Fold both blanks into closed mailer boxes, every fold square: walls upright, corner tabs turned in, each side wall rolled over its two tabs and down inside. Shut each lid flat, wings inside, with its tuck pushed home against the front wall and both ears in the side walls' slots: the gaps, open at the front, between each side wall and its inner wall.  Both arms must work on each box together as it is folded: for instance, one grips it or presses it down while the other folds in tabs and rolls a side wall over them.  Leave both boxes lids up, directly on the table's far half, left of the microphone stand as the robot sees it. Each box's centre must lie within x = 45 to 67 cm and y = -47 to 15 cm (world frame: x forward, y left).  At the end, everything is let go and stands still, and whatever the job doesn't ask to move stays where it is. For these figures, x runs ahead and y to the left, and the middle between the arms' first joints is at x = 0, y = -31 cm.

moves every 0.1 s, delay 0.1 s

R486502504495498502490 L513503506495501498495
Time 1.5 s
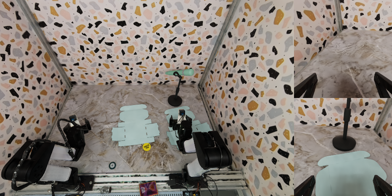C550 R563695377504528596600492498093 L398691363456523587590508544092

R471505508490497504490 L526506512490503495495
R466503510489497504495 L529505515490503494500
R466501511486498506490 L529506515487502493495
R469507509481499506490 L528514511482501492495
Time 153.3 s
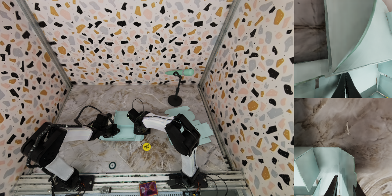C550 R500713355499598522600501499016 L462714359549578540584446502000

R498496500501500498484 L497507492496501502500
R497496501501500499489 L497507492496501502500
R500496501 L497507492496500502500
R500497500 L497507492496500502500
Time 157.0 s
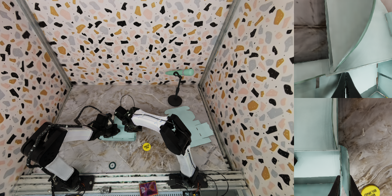C550 R489702355503596528600497498012 L463714359549578540584446502000

R495501498 L497507492496500502500
R498501498 L497507492496500502500
R499501498498500500512 L496507492496500502500
R501501498499500500512 L496507492496500502500
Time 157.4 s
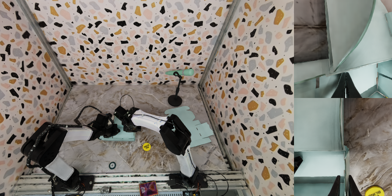C550 R487702355501596527600499499017 L463714359549578540584446502000

R501500499499500499506 L496507492496500502500
L496507492496500502500
L496507492496500502500
R501499500 L496507492496500502500
R502485500 L497507492496500502500
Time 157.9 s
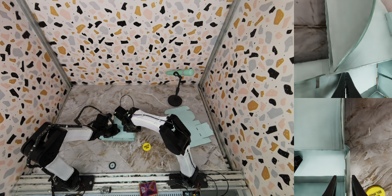C550 R487702355501596526600499499024 L463714359549578540584446502000

R503472500 L497507492496500502500
R503468500 L496507492496500502500
R505472498 L496507492496500502500
R507482496 L496507492496500502500
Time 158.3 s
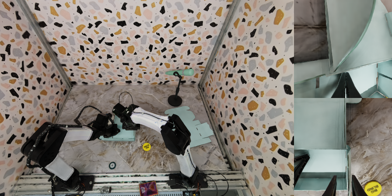C550 R486696355501596526600499499024 L463714359549578540584446502000

R507488496 L496507492496500502500
R517485497501500500506 L496507492496500502500
R526481498501500501506 L496507492496500502500
R526480499 L497507492496500502500
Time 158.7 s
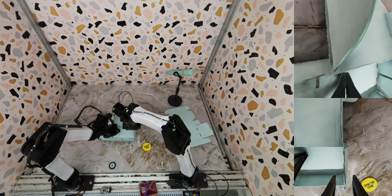C550 R489695354503597525600497499029 L463714359549578540584446502000

R525482500502500502507 L497507492496500502500
R521488499502499502507 L496507492496500502500
R516499497 L496507492496500502500
R510503500 L496507492496500502500
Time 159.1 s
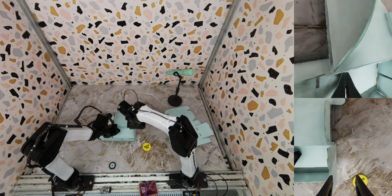C550 R496692354503597525600497498035 L463714359549578540584446502000

R504506502502499502500 L496507492496500502500
R502505503502499503500 L496507492496500502500
R501504503503499503500 L496507492496500502500
R501502503503499502500 L496507492496500502500
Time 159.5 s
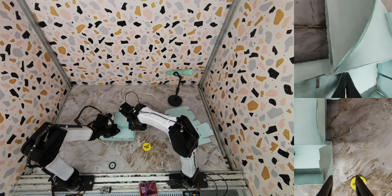C550 R496696354503597524600497499035 L463714359549578540584446502000

R502502503502499502500 L496507492496500502500
R502502503 L497507492496500502500
R503505502 L497507492496500502500
R503507501 L496507492496500502500
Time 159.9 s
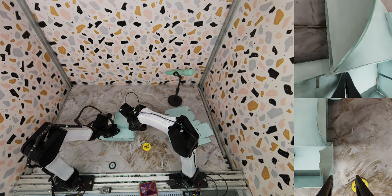C550 R496697354502597525600498499035 L463714359549578540584446502000

R503505501 L496507492496500502500
R502502502 L496507492496500502500
R502501502 L496507492496500502500
R503500502 L496507492496500502500
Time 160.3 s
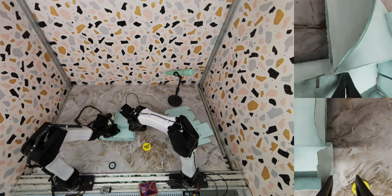C550 R496698354502597525600498499035 L463714359549578540584446502000

R503500501 L496507492496500502500
R504500501 L496507492496500502500
R503500501 L497507492496500502500
R502498501 L497507492496500502500
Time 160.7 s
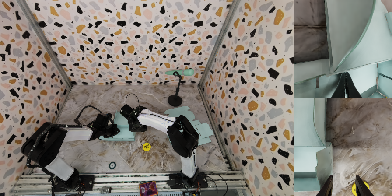C550 R497699354502597525600498499035 L463714359549578540584446502000

R500496501 L496507492496500502500
R500495501 L496507492496500502500
R500495500 L496507492496500502500
R500496500 L496507492496500502500
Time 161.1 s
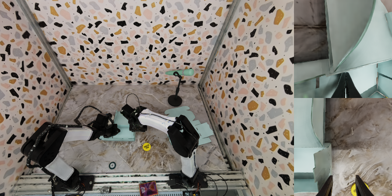C550 R497699354501597526600499500035 L463714359549578540584446502000

L496507492496500502500
L496507492496500502500
L497507492496500502500
L497507492496500502500
R495502500 L496507492496500502500
R490504500 L496507492496500502500
R485505500 L496507492496500502500
R480506500 L496507492496500502500
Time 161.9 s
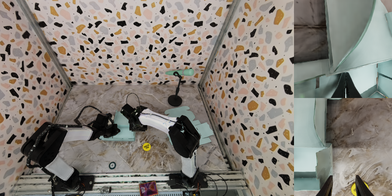C550 R496698355501596527600500499035 L463714359549578540584446502000

R478509501 L496507492496500502500
R479513499 L496507492496500502500
R482514499 L497507492496500502500
R482514500 L496507492496500502500
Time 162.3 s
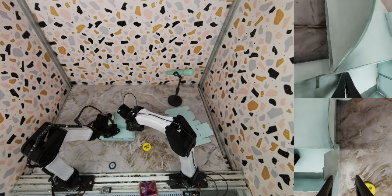C550 R491699355500596526600500500035 L463714359549578540584446502000

R484516501 L496507492496500502500
R487518500 L496507492496500502500
R490518500 L497507492496500502500
R491516501 L497507492496500502500
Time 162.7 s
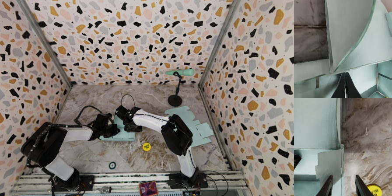C550 R488702355500597526600500500035 L463714359549578540584446502000

R493518500 L496507492496500502500
R494519499 L496507492496500502500
R494521498 L496507492496500502500
R495523498 L496507492496500502500
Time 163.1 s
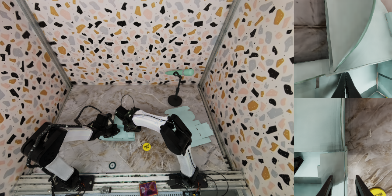C550 R487703355499596527600501499035 L463714359549578540584446502000

R496521497499501497500 L496507492496500502500
R497518497499501497500 L496507492496500502500
R498515497 L496507492496500502500
R498514497500500497500 L497507492496500502500
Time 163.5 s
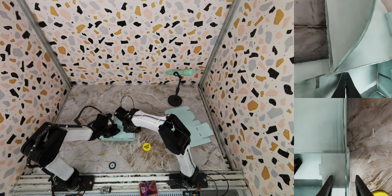C550 R487705356499596527600502499035 L463714359549578540584446502000

R499515497499500497500 L497507492496500502500
R500513497499500497500 L496507492496500502500
R501508499 L496507492496500502500
R501503500 L496507492496500502500
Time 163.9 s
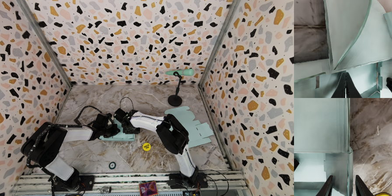C550 R486709355501597526600500499035 L463714359549578540584446502000

L496507492496500502500
L496507492496500502500
L497507492496500502500
L497507492496500502500
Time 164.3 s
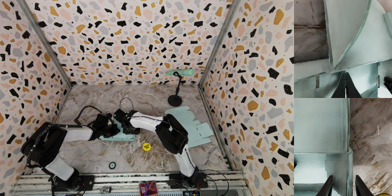C550 R486709355501597526600499499035 L463714359549578540584446502000

L496507492496500502500
L496507492496500502500
R501504500500500500495 L496507492496500502500
R501508500500500500495 L496507492496500502500
R501510500 L496507492496500502500
R502511500 L496507492496500502500
R502511500 L496507492496500502500
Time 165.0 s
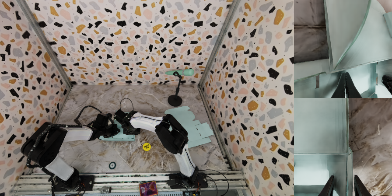C550 R487710355501596526600499499031 L463714359549578540584446502000

R502510501 L497507492496500502500
R504508501500500500488 L497507492496500502500
R504507501500500500488 L496507492496500502500
R505505501500500500484 L496507492496500502500
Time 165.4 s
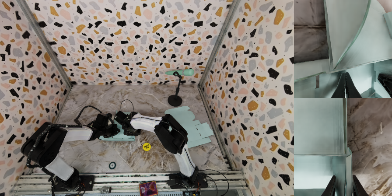C550 R487713354502597526600499499020 L463714359549578540584446502000

R505504501500500500489 L496507492496500502500
R504502501500500501491 L497507492496500502500
R502501501500499501495 L496507492496500502500
L496507492496500502500
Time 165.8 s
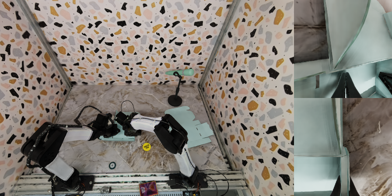C550 R488714354503596527600497499006 L463714359549578540584446502000

L496507492496500502500
L496507492496500502500
L496507492496500502500
R500501501500499502506 L497507492496500502500
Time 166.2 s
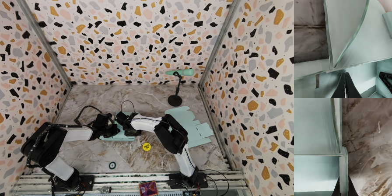C550 R488714354503596527600498499006 L463714359549578540584446502000

L497507492496500502500
L496507492496500502500
L496507492496500502500
L496507492496500502500
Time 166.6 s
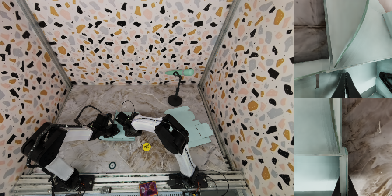C550 R488714354501596527600499499005 L463714359549578540584446502000

L496507492496500502500
L496507492496500502500
L496507492496500502500
L496507492496500502500
L497507492496500502500
L497507492496500502500
L496507492496500502500
L496507492496500502500
L496507492496500502500
L496507492496500502500
L498496493496500502500
L499486495496500502500
L499479496496500502500
L501472498
L503458499
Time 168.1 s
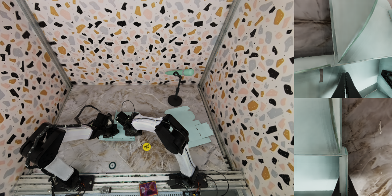C550 R488714354501596527600499500005 L460714356544583534587451507000

L505442502504501497500
L504432503507502496500
L504428504509503496500
L495445494506506501500
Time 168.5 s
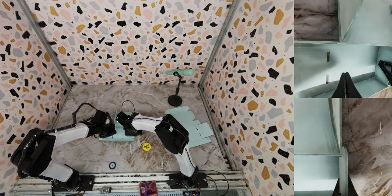C550 R488714354501596527600499500005 L458704353540586531589455510000

L487463484503507507500
L487474484502508507500
L485478482502508509500
L484478483503509510500
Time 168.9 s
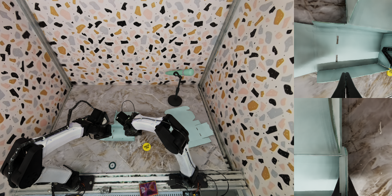C550 R488714354501596527600499500005 L451702343530593521595468508000

L491476491505508506500
L493480489508506502500
L495484486509504498500
L499486489510503495500
